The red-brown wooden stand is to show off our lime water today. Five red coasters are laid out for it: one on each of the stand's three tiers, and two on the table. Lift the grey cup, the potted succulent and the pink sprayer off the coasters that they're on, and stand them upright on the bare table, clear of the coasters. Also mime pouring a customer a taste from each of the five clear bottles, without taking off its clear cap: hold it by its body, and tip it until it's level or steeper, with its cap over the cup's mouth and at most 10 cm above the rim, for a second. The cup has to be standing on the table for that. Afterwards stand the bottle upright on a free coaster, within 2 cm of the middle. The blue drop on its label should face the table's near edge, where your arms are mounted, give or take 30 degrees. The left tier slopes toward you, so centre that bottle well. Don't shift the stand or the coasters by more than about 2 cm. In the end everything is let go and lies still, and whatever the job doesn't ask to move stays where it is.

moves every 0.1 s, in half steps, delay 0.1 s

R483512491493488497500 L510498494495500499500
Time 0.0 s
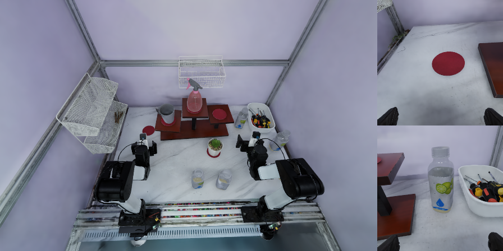C551 R589690383506513599600504493091 L433702378480536591598513517092

R468524482487474494500 L522494489489502497500
R444534464480454491500 L546460484490508494500
R426534451479440489500 L565424484494512494500
R418530440479428489500 L583388490499514494500
R412530434479422489500 L590378491498514492500
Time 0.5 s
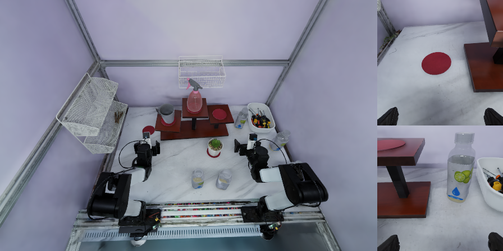C551 R582693379487521597599502513091 L442694376487538591599511509092

R410528428481420488500 L591378492496514493500
R408526424484418489500 L589378493495514491500
R414524426486420492500 L581388499496512493500
R422518428487424494500 L573392501499510494500
R435508441492436495500 L551420500500506496500
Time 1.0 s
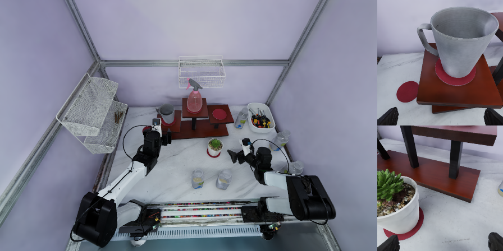C551 R567697368448532579583501555091 L463665378504533594600504495092

R445496451496446498500 L533444501501504497500
R462494467499462498500 L513478502
R471496475500472500500 L504496502
R482494485502482499500 L501496502
R489490493503488501500 L501488502
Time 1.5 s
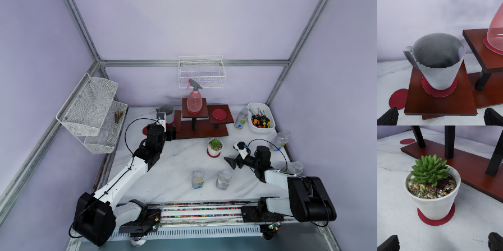C551 R559699361430536562567503574091 L469658379508534594600503491092

R492490498503492501500 L501484502
R493488500504492500500 L501484502
R494488501504494500500 L501484502
R494488501504494500500 L499488503
R494488501503496501500 L498494501
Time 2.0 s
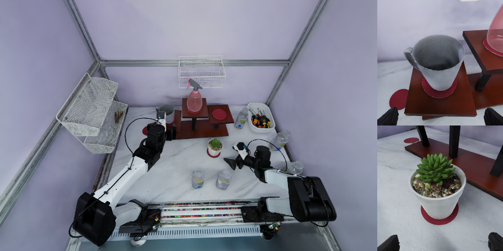C551 R559699360429536560565503576091 L469656379507533594600503492092

R497492499
R500496500
R500496500
hold
hold
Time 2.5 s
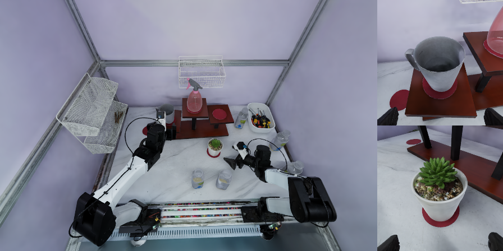C551 R558698360427535559564502577091 L469656379507532594600502492092

hold
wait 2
R492500518505506501500 L505496520504504500500
R487498536510510501500 L508492542510508497500
R466510553510512501500 L510502571511510498500
R452516564507512503500 L508506588511508498500
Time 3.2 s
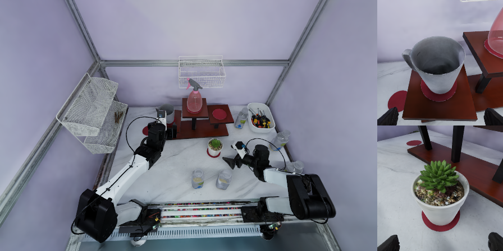C551 R556698362427534560564501577091 L469657382508533594600502491092

R446518562507510503500 L507506586509506499500
R453516558505510504500 L510502575509506499500
R464514549504510502500 L508496560509506499500
R470514543504510502500 L506494552510504501500
R476514533501508502500 L504496542507504500500
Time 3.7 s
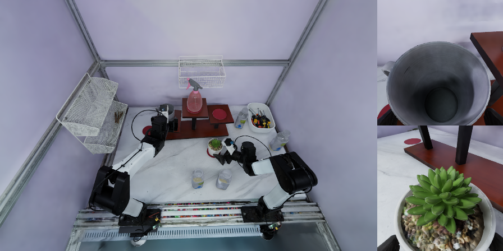C551 R544704370427534559563501578091 L470663397508534594600502491092

R481516527501508502500 L503496536507504500500
R486514520498506501500 L502496527505502501500
R489514516498506501500 L502496522
R493512511 L502494515504502500500
R496512509497504499500 L500496512
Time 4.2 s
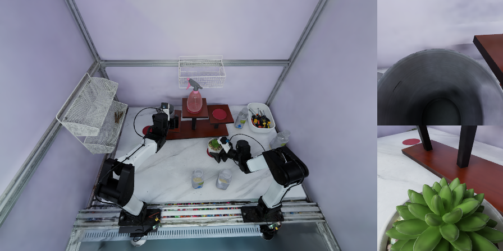C551 R540706374426534558562501578091 L471665402508534594600502491092

R501510506 L501492509
R502510508 L501492509
R504514502 L500494507
R504516502496504500500 L500494507
R504514502 L499496505
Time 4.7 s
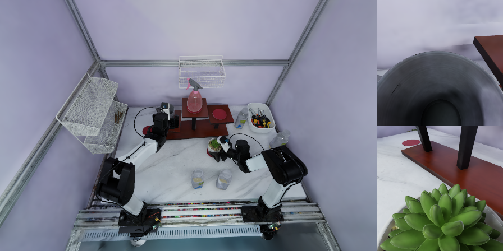C551 R539706375426534559562501578091 L471665403508533594600502491092

R503508501 L500496504
hold
R501496502
hold
hold
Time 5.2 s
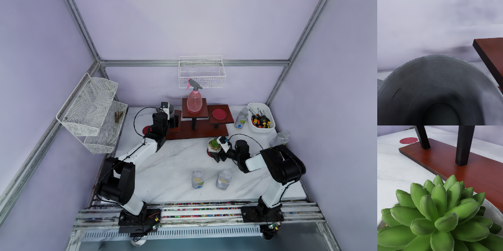C551 R539707375427535559564502577091 L471664403509532594599502490092

hold
R501502497
R501504497
R501504497
R501504497
R501504497
R501504497
R501504497
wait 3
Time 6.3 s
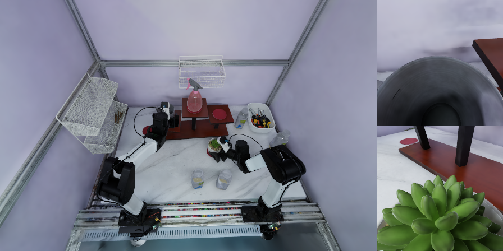C551 R540707375427534559564502577091 L471664403509532594599502490092

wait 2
R500500500500500500460 L500502500498498501460
R500500500500500500460 L500502500498498501460
R500500500502500499460 L502504499497500499460
R500500500502500499460 L503502498497500499460
R500500500502500499460 L503502498497500499460
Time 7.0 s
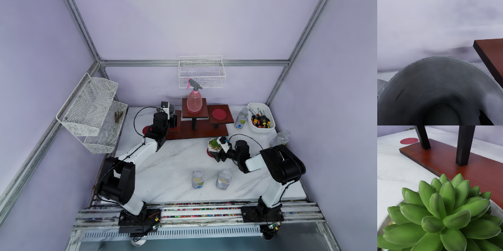C551 R539707375427534559564502577082 L470664404508532594600502490077

R500484500499502498490 L499476491
R499468498 L495450484500500500490
R502444499497500499490 L497432479499500498490
R502422499 L498416473500502496490
R515418505503502501490 L505430462491506493490
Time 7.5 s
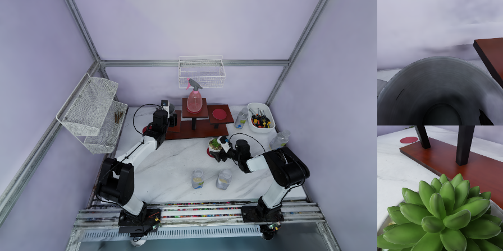C551 R540705373428537559564503577082 L470661403508536593599503490077

R526424505505502501490 L510460450482510492490
R567446507505512501490 L527484421481520495490
R598462509508518502490 L542494398486530499490
R626478511510526501490 L570492379497542499490
R633492509512528500490 L589494372506550499490
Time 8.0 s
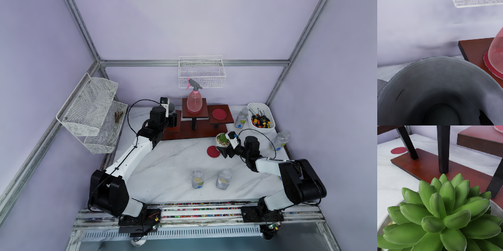C551 R553695375435535567572502569082 L474653392517542589598500481077

R620500510511526498490 L612514387510554497490
R602496511513522499490 L624532403511556498490
R574492512516514500490 L629552423512554497490
R557498510515510498490 L624562435513552495490
R535506507512504497490 L600572452516546493490
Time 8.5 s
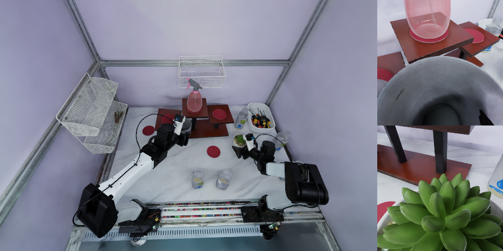C551 R578700377452535580586502551082 L496662371547542578586499449077

R517506506512500497490 L581584468518540491490
R504502507513496499490 L545594485516528493490
R499500505513494499490 L521592492516520493490
R499496505512494497490 L503570501515512491490
R499492505511496498490 L491552505515506491490
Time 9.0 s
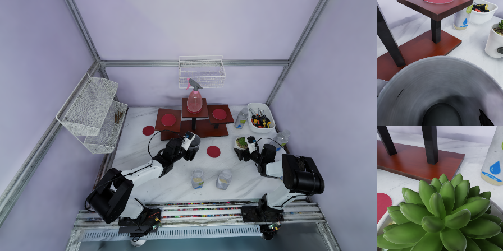C551 R581707376454536581587503548082 L507688364560545566574498433077

R499490505511496498490 L486532511515502491490
R498494504509496499490 L485526509514500492490
R498494504509496499490 L490520503513502495490
R498494504507496500490 L493520500510502497490
R498494504 L498516497508502498490
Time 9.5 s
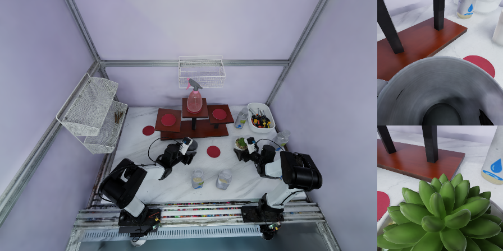C551 R581708377454535582587502549082 L504700366561544566574498433077

R499494503503498501490 L498514497507502496490
R499494503 L498514497505502497490
R500496504498500501490 L497514495
R500496504 L497510495503500498490
R500496504 L497506495502500499490
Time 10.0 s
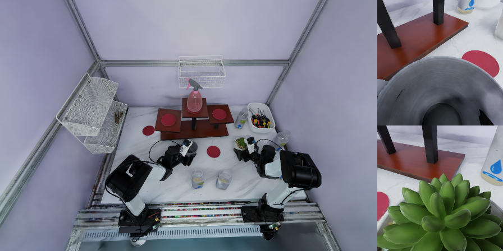C551 R581708377454534582587501549082 L504705366561544566574498433077

R500496504 L495502496
R499496505 L495500496
R500496504 L497500495
R499496503 L497500495
R501496502 L495500496
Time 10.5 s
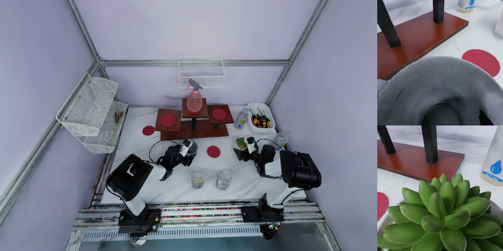C551 R581708377454535582587502549082 L504705366561544566574498433077

R498496501 L495500496
L498500497
hold
hold
hold
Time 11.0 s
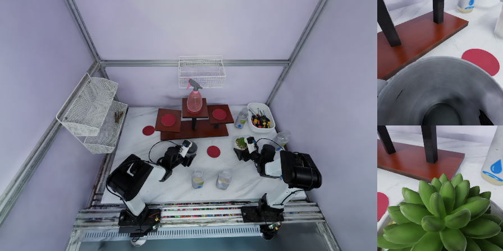C551 R581708377454535581587502549082 L504705365561543566574498433077

hold
hold
hold
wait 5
R501498502502500499514 L499500498500500500515
R501496502502500499511 L499500498500500500515
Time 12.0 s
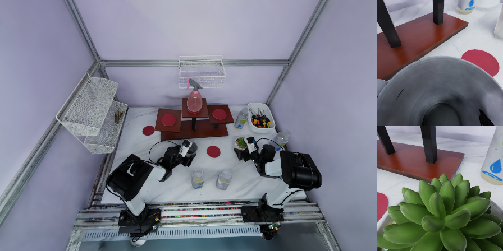C551 R581708377454535581587503548082 L504705365561543567574499433077

R500498500502500499510 L500500500500500500514
hold
hold
hold
R503500482497496499500 L488498484497502502500
R505500465494494501500 L477496469493502504500
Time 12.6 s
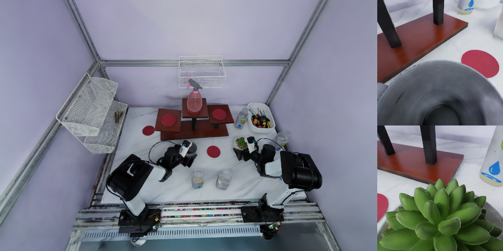C551 R581707378454535582588502548091 L504705365561543567574499433091

R508498444492492502500 L463492454491502505500
R511506428488490503500 L456486449493500504500
R515510419484492505500 L452480454493492504500
R513512416482492506500 L450476460491484505500
R518498417482496506500 L461444486496468505500
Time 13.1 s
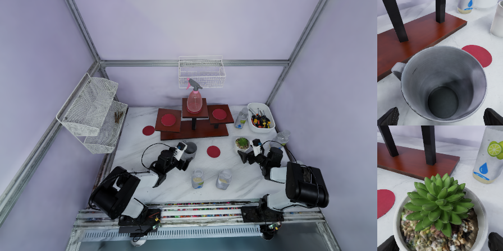C551 R587702370455534583588501547091 L496700358560543567575498434091

R522484419483500503500 L470422508499454503500
R527456428487504501500 L491404540500442504500
R529442436487508498500 L507386566505432504500
R535424442489512497500 L514382578508426505500
R538414443491514496500 L514394578506424506500
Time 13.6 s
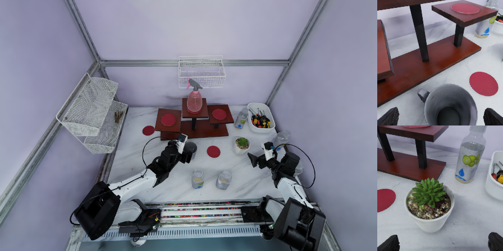C551 R597687359465533588592494539091 L498678363542537583589501454091

R544416434490520499500 L511408573505424509500
R549420429491522501500 L510408568508424509500
R560444425491528508500 L512410560512426509500
R568460422494530513500 L514410555514428508500
R577494422493534523500 L515416549516434507500
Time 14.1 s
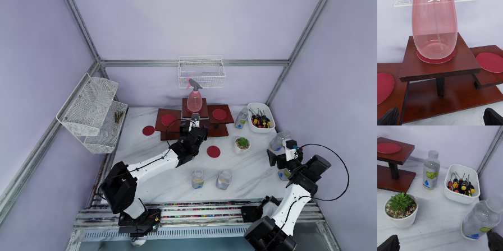C551 R614664347491530595597482514091 L508655380506529596600504493091

R579508422498534527500 L518420545517440506500
R570522430501530530500 L515434537515450505500
R563526437503526528500 L517446532514460503500
R537522457506516522500 L510466520509470504500
R521514473506510515500 L504480511505480504500
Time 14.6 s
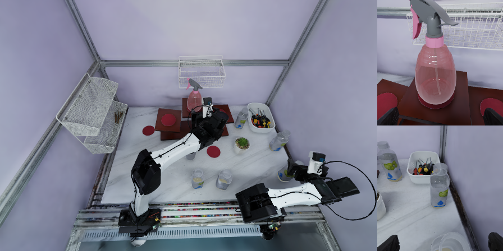C551 R635667331518534592598495482091 L516639392478517596597501522091

R501504490506500510500 L500492500501488506500
R492502498505496509500 L500498496499492505500
R487500501505494509500 L499502494499494505500
R485496502507494508500 L500502493499494505500
R486496504507496508500 L501504495499496505500
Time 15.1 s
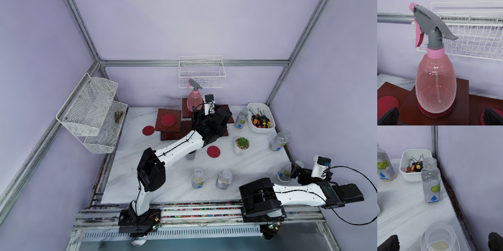C551 R638669328521534591598497478091 L516637393473514595596500528091

R488496503507496508500 L503504493499496505500
R489498502506496506500 L503504493
R492500502504498507500 L502504496
R494500501
hold
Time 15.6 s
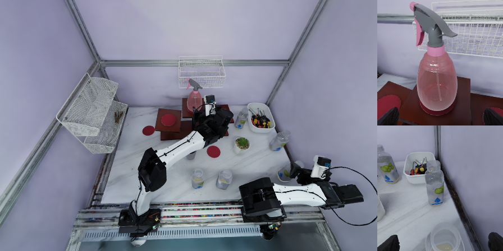C551 R636668328519532593598500480091 L517638393471514595596503529091

hold
hold
hold
R510512497501504497500 L498482504501510495500
R519524493502510492500 L495466508506520490500
R524554502500510493500 L486478520505530492500
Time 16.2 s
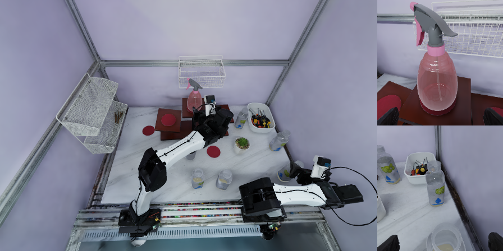C551 R636669328519532593598501480091 L517638393472514595596503528091

R528578511498508492500 L474490527505538497500
R524576516496504493500 L465492551506530499500
R524566516497504490500 L470492567506522499500
R523550512497506490500 L484484570507516496500
R521546511498506492500 L491490566505510497500
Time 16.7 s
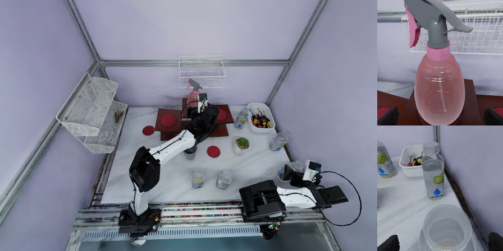C551 R637684331519531593598502479091 L510640402484516597599503516091

R518538508498506492500 L501496560503508498500
R516534507496506493500 L503500552503508498500
R515528505496506493500 L498498540503508498500
R515524505497506495500 L497494534503506498500
R514522503497506495500 L497490530503504498500
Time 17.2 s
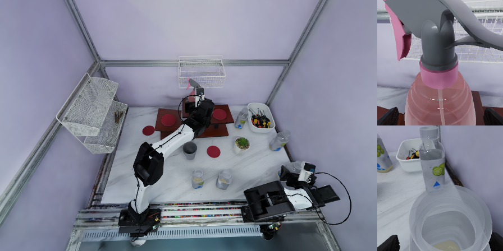C551 R637691332519532593598503479091 L509643411485516598599503515091

R513520502497506495500 L499490526503504498500
R510516501497504495500 L500494519
R510516501 L498498513
R507512500 L500498507
R507508500496502498500 L499496503500502500500
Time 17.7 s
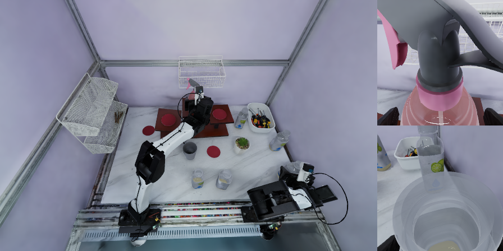C551 R638693333519532593598503479091 L509642414485515598599502515091

R507506500 L499496503
R507506500 L498496504
R507504500 L498496504
R509502499 L499496503
R509504499 L499496503
R509502499 L499496503
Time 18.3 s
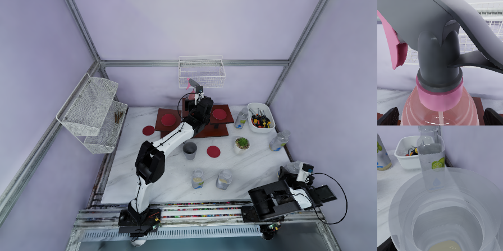C551 R638694333518532593598504479091 L509642414485516598599502515091

R507500500 L499496503
R504500500 L499496503
L498496501
hold
hold
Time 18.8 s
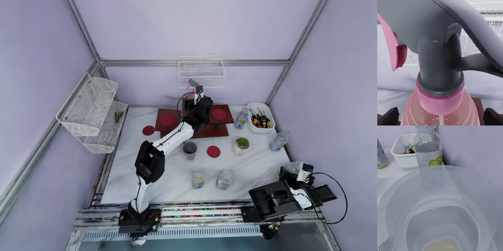C551 R639694333520533592598502478091 L508642415486516598599502514091

hold
hold
L500498500502500499460
L500498500502500499460
L500498500502500499460
L500498500502500499460
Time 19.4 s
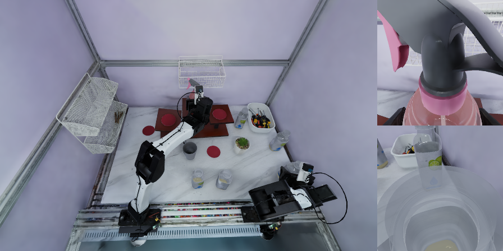C551 R639694333520533592598502478091 L508642415486516598599502514074

L500500500500500500460
L499494498497500502490
L499488498492500507490
L493456492493498504490
L490426487497496499490
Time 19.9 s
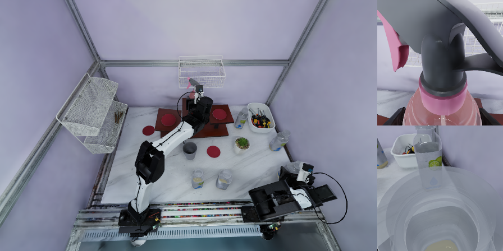C551 R639694333520533592598502478091 L508640415486516598599503514074

L469424467500492493490
L450434448502488487490
L427464420501482490490
L405466396506478490490
L393478382507476491490
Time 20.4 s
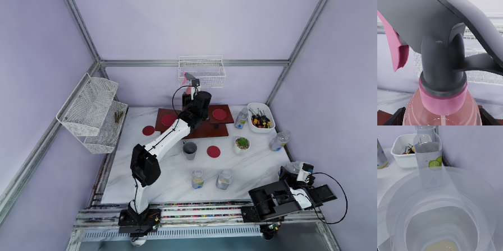C551 R639694333520533592598502478091 L502630408482517597598501518074

L394486381510478489490
L404508385510480489490
L408530389510480489490
L414554398508480490490
L416568406508480490490
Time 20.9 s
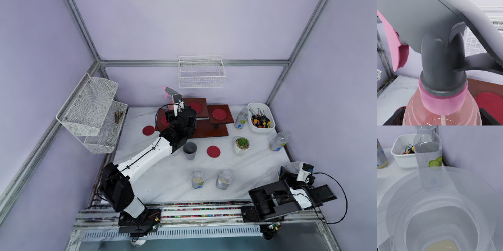C551 R639694333520533592598502478091 L481635386471516594596500529074

L417580415510480489490
L418584421512480488490
L422592435513482487490
L424598447513482487490
L429608468513482487490
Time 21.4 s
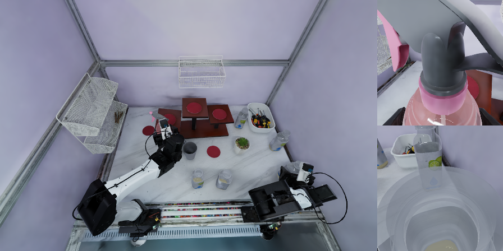C551 R639694333520533592598502478091 L465657370463516592593500537074

L432612484513482490490
L443600502513484490490
L453592514509488492490
L465570519509492495490
L474554518507494496490
